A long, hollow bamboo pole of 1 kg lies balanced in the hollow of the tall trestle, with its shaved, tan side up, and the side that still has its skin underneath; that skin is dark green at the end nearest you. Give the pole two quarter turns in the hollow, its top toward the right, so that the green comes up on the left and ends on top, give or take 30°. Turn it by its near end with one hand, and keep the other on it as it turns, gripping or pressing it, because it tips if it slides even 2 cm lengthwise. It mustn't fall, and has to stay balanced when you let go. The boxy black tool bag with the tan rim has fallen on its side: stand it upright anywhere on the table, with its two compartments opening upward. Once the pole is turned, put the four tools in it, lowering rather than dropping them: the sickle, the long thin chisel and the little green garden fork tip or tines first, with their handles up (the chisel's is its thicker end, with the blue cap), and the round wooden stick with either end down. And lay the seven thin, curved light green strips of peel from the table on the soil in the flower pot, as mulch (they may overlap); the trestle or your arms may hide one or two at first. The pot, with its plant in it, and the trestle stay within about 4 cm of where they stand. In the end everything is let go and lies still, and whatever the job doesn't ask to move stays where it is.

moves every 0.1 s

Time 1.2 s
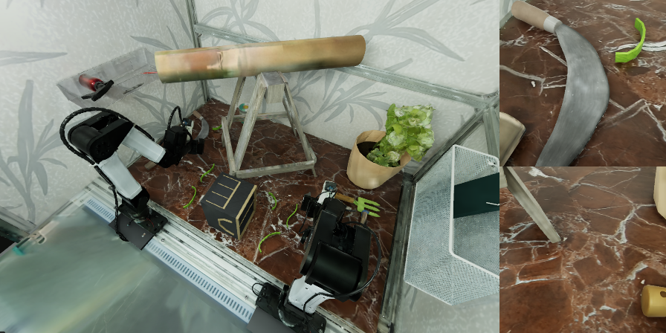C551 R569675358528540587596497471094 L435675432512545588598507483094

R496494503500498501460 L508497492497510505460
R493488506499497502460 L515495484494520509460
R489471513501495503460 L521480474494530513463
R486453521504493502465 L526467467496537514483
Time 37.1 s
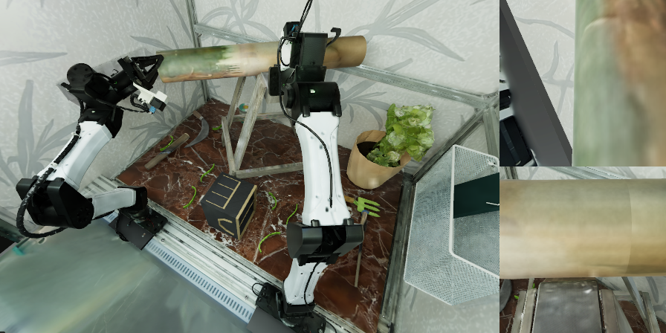C551 R520574393484531594599500516020 L439570405580469551489576564012

R494432472521496503500 L499498501503499501490
R494431472522496503500 L500498501503499501490
R493428473523496503500
R494429474523497503500
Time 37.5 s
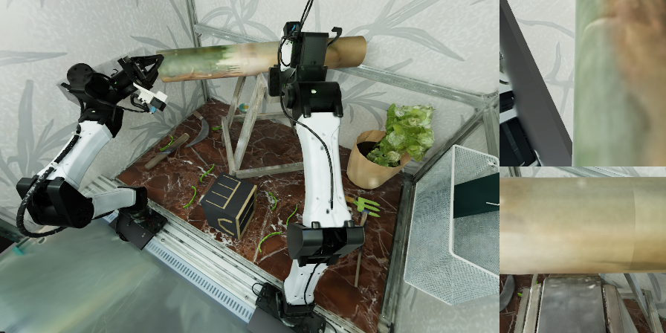C551 R520572391483530594598500518020 L439570405580468551488575565012

R496435477522498502500
R498450484518499502500
R499470494511499501500
R499491505505500501500
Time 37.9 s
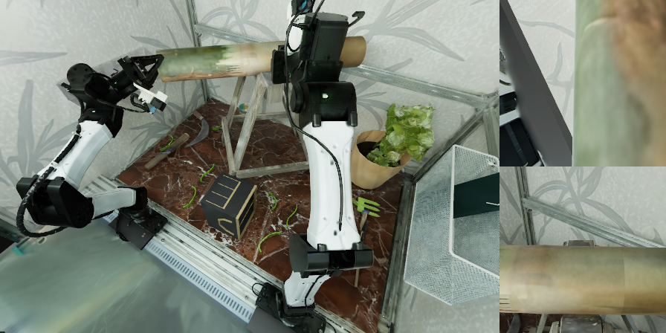C551 R520556384481513597598499519020 L439570405580468551488574566012

R499504510
R499511511
R499513510496500500500
R500513508496500500500
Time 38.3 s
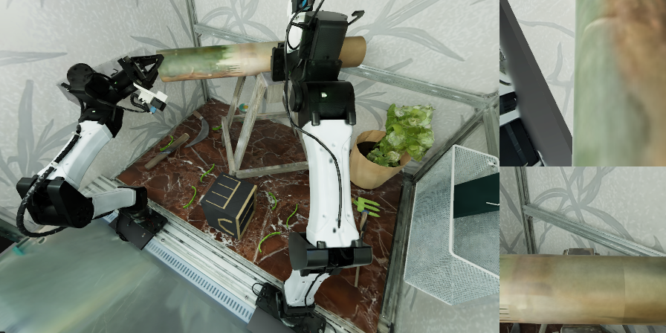C551 R519555386481511598598499519020 L439570405580468551488574566012

R500509505
R500504500
R500501498
R500501498
R500501498
R500501498
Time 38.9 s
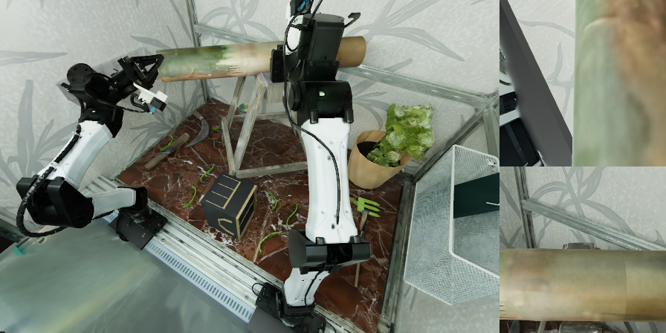C551 R519557387481513597598500519020 L439570405580468551488574566012

R500500498
hold
R500499498
R500498498
